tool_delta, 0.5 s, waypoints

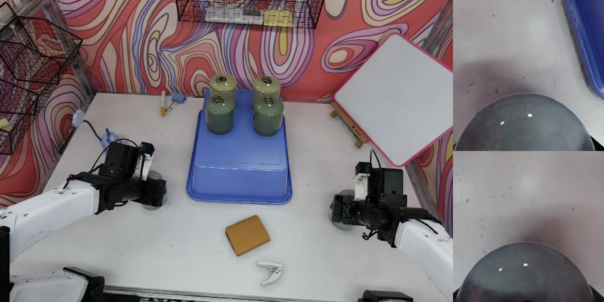R 326 675 369, 5 82 57, 100 0 -8, 80. L -209 676 431, 17 82 54, 96 0 -28, 80. Camera 736, 0 77 64, 100 0 0

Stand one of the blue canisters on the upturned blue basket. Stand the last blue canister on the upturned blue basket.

R574462430508500489486 L576501393500500500486
